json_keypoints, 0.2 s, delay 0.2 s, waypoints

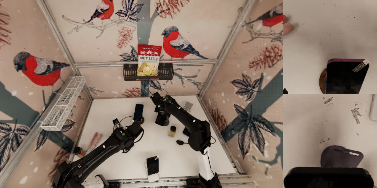R 446 -120 163, 42 -25 -87, -47 -88 3, 72. L 263 193 186, 56 33 -76, 52 -85 2, 92. Camera -59 63 893, 69 -1 -72, -3 -100 -1
{"right": {"points": [396.0, -90.1, 267.8, 467.5, -79.9, 161.6, 424.3, -160.7, 164.3]}, "left": {"points": [195.9, 154.0, 277.2, 292.0, 145.6, 186.6, 233.5, 240.6, 184.5]}}

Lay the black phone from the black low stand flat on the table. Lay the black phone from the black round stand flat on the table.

{"right": {"points": [386.0, -59.2, 242.9, 424.9, -34.9, 125.4, 401.9, -108.9, 128.1]}, "left": {"points": [159.2, 101.0, 260.7, 263.7, 100.7, 179.1, 203.2, 195.7, 179.0]}}
